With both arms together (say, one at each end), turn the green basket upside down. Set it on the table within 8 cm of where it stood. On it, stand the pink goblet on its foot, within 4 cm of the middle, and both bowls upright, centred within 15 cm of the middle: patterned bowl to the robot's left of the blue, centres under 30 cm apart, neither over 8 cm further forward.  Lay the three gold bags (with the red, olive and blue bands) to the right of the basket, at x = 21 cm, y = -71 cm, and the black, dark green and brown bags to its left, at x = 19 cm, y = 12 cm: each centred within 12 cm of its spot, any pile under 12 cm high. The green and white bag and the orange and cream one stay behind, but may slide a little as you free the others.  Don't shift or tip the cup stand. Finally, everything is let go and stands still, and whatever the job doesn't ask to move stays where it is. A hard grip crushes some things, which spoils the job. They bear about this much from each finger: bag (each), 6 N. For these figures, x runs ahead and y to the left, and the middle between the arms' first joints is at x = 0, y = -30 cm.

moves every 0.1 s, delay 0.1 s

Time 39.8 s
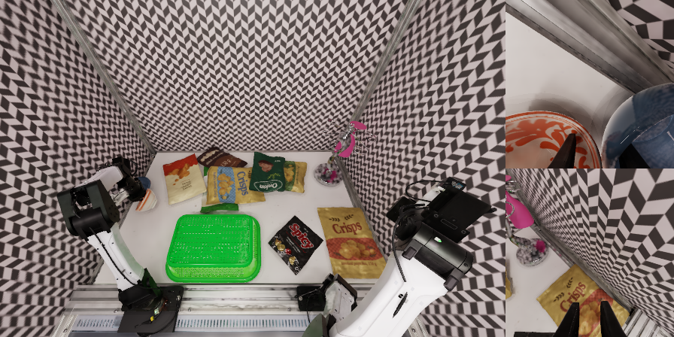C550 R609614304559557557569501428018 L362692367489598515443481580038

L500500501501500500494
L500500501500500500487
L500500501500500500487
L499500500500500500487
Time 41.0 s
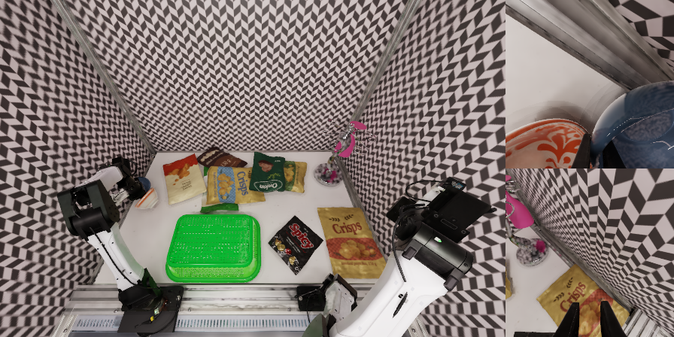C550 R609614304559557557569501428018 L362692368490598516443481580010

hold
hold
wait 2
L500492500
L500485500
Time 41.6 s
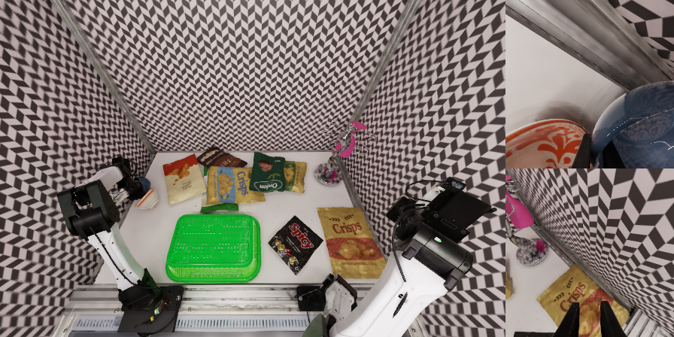C550 R609614304559557557569501428018 L362692367490598516443481580010

L500476500
L499468503
L498455506504500501500
L498444508505500501500
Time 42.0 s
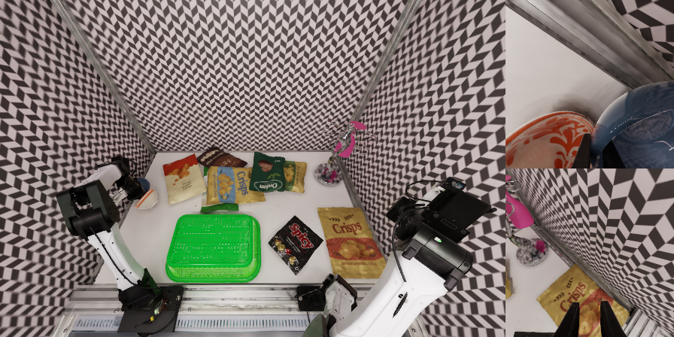C550 R609614304559557557569501428018 L363689365491599511443486581010

L507432509506499502500
L516424509507499502500
L532425504507498502500
L547427500506498501500
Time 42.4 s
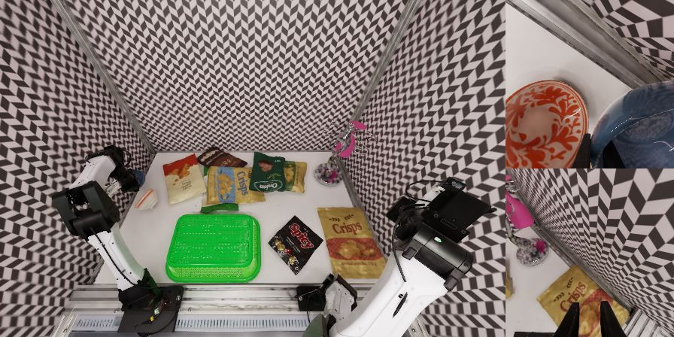C550 R609614304559557557569501428018 L363675368489599513443483581010

L559437492505500500500
L563446486504501500500
L563459478503505499500
L563469472501509499500
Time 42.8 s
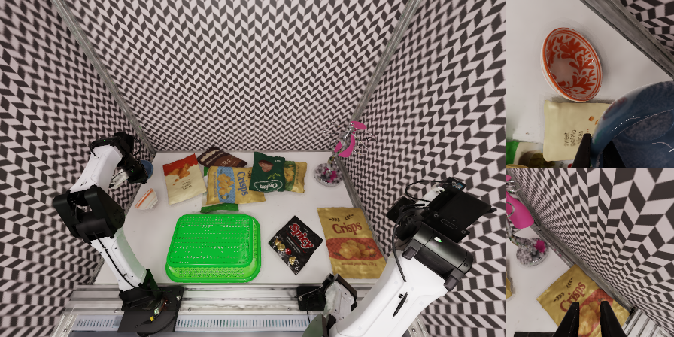C550 R609614304559557557569501428018 L382659367490598515448482583010

L563479470500514499500
L563483471501518499500
L563485472503522499500
L563486473505524499500
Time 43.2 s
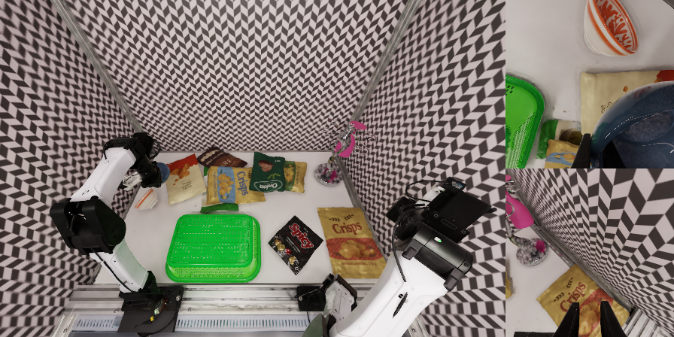C550 R609614304559557557569501428018 L403655357493599512463486592010

L562486474506527498500
L561488475507529498500
L559490476507530497500
L559492476507530496500
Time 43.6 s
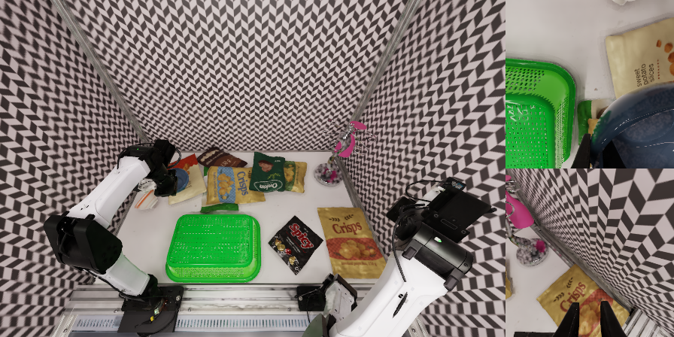C550 R609614304559557557569501428018 L423654345496599512492487599010

L558493475507530495500
L559494474506531494500
L558496472505531494500
L558498471504531494500
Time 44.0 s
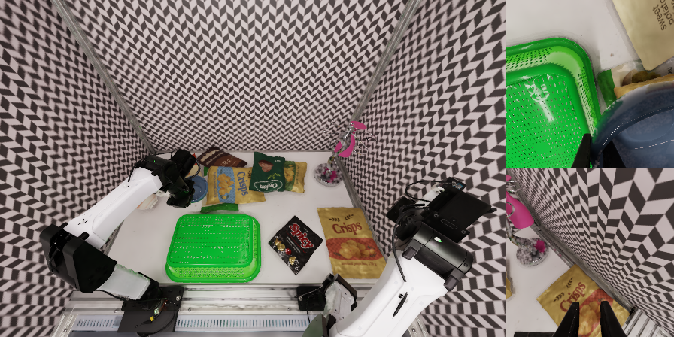C550 R609614304559557557569501428018 L440654335500599514524487596010

L557501469504531494500
L557503468503531494500
L557504466502530493500
L557505466502530493500
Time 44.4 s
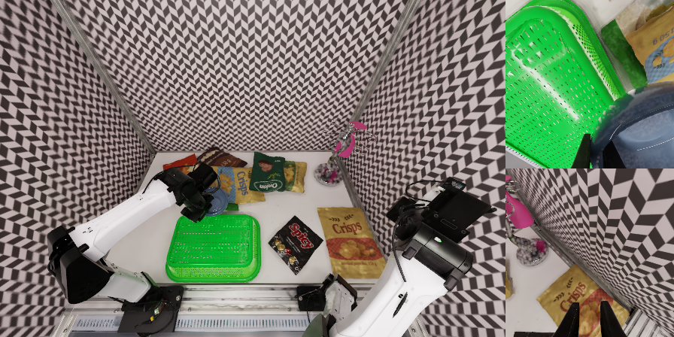C550 R609614304559557557569501428018 L457657323504599511555488582010

L554506468502527492500
L550508470502525492500
L537512481502517493500
L526516490501510493500
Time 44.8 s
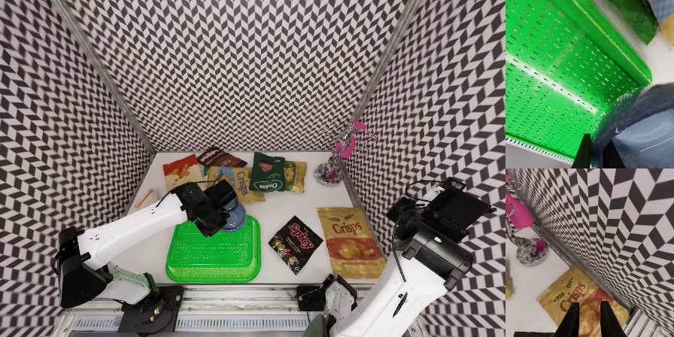C550 R609614304559557557569501428018 L470660311509599510577486563010

L517518498501505494500
L513518502501502494500
L513511503501501493500
L512504504501501493500
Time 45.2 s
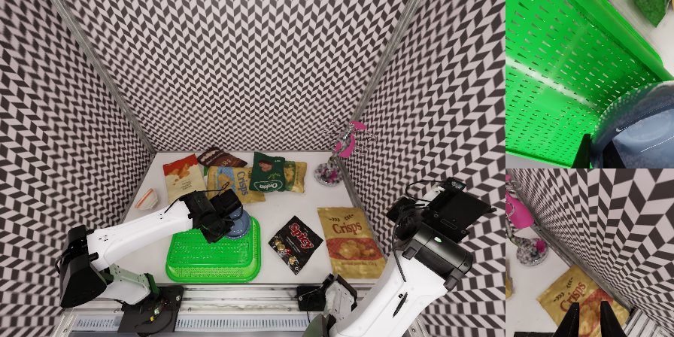C550 R609614304559557557569501428018 L473667309510599509580487558010

L512499503501501493500
L511500501500501494500
L510499500500501495500
L509499500500501495500
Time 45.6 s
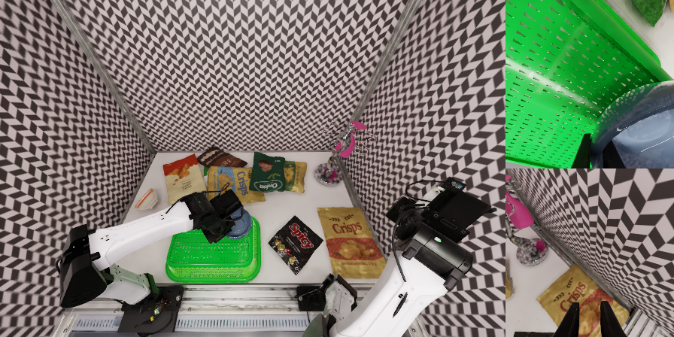C550 R609614304559557557569501428018 L474667309511599510580485558010

L508499500500501495500
L505499500500500497500
L504499500
L501499500
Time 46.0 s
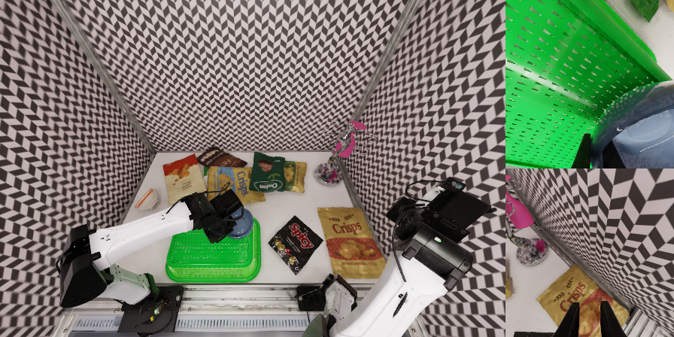C550 R609614304559557557569501428018 L475668309515598510580482558010

hold
hold
hold
L500499500500500500526
L500499500500500500526
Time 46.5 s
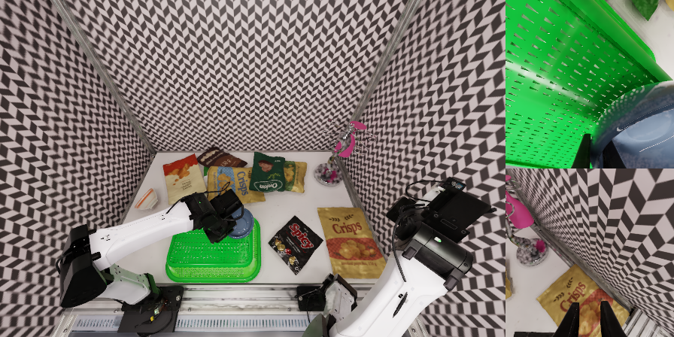C550 R609614304559557557569501428018 L476667309516598510580482558014

L499499499500500500518
L497499498
L497500498
L497500498
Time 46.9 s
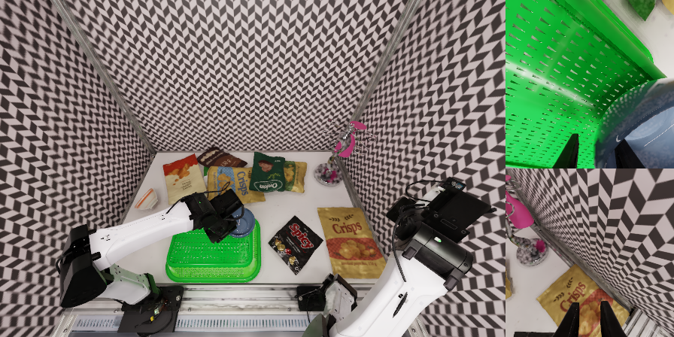C550 R609614304559557557569501428018 L476667310516598510579481558033

L496486497
L493472495
L484464500498501502500
L475463505497502504500
L452479516492505509500
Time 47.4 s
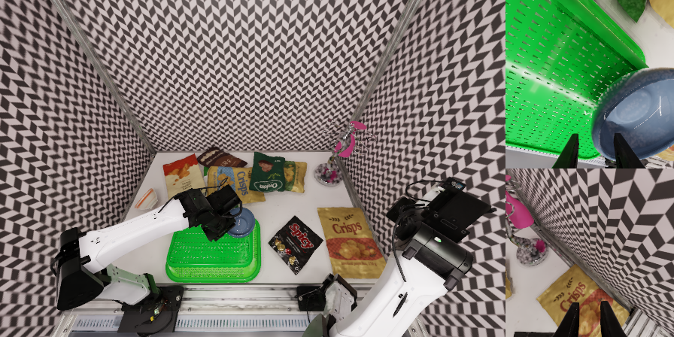C550 R609614304559557557569501428018 L475660310517598511579480557033

L435494523488507514500
L425504527485510515500
L426509527483513514500
L428512526483516509500
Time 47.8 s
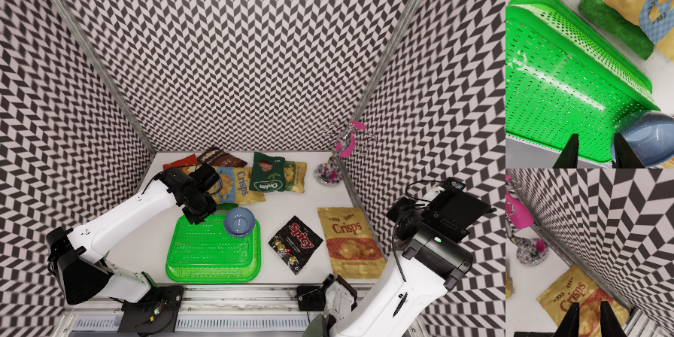C550 R609614304559557557569501428018 L455655321507600504580492559033

L429511526485516505500
L429510526488516499500
L431510527491516496500
L432510529495517492500
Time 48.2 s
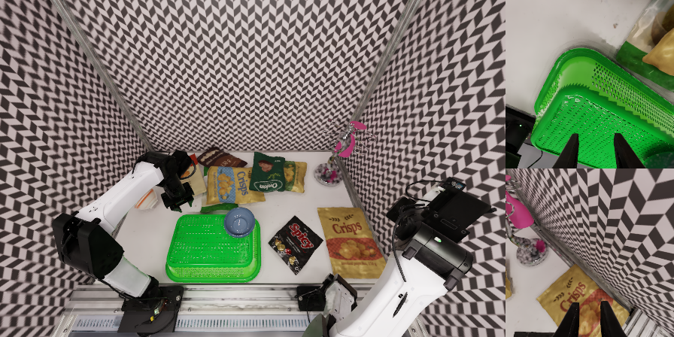C550 R609614304559557557569501428018 L431658333503600491584503555033

L433511530498517489500
L434511532504518487500
L436512533509518485500
L437512536516519485500
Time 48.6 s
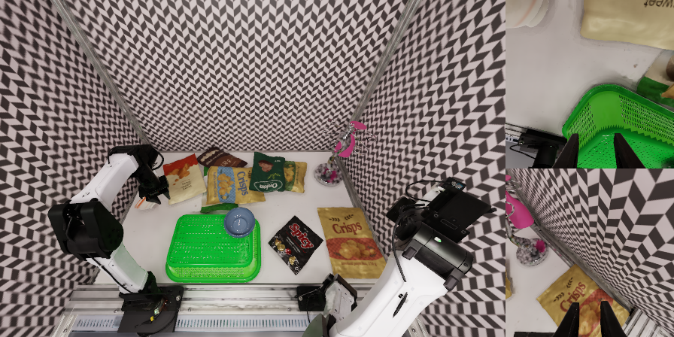C550 R609614304559557557569501428018 L406661343511599491588494548033

L437512540521520485500
L436512542527521486500
L435511544532521487500
L459509533525517491500
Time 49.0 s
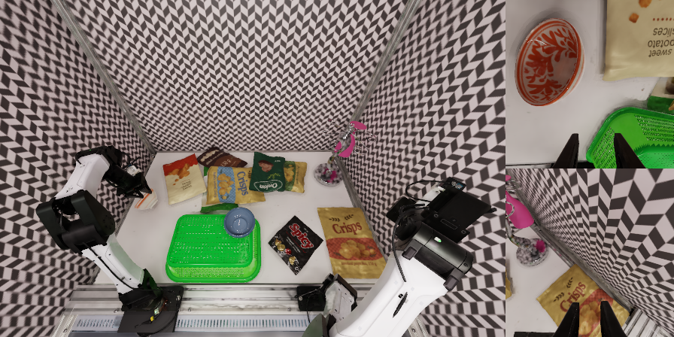C550 R609614304559557557569501428018 L383664352524597507590475534033

L483505524517514494500
L502502516510510496500
L508501514506508497500
L505502511504505497500
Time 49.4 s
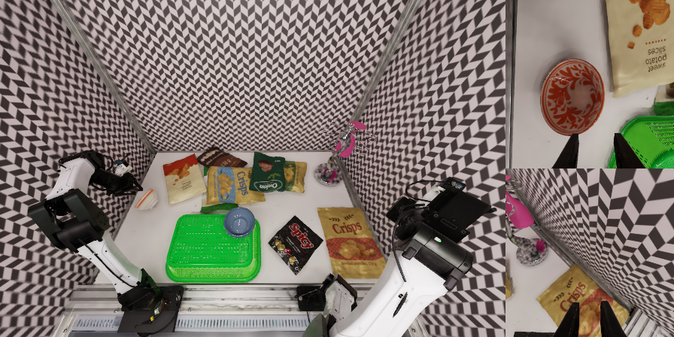C550 R609614304559557557569501428018 L374665357530593519592466521033

L503503509503503498500
L503504507501502498500
L502504503
L501502502
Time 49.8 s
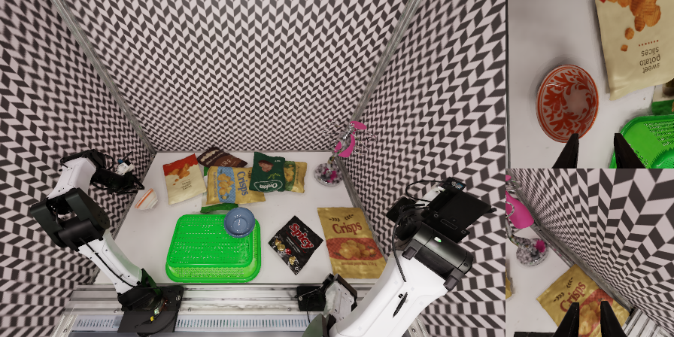C550 R609614304559557557569501428018 L375666359533592520592464517033

hold
hold
hold
hold
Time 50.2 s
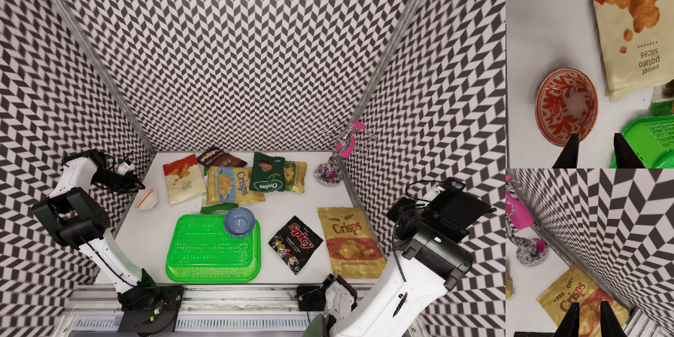C550 R609614304559557557569501428018 L375666360533592521592464517033

hold
L504510502501498495508
L507519505502497492508
L507521504501497491506
L508523504500497493500
L508521505500497495500
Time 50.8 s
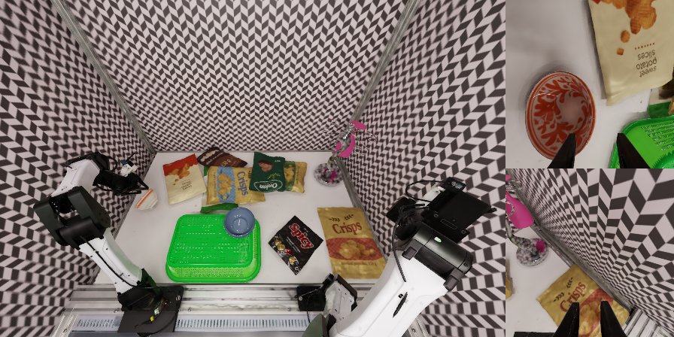C550 R609614304559557557569501428018 L377670361538590522589458516038

L509520504500497496500
L508517503500498496500
L507516503499498497500
L506515502499498498500
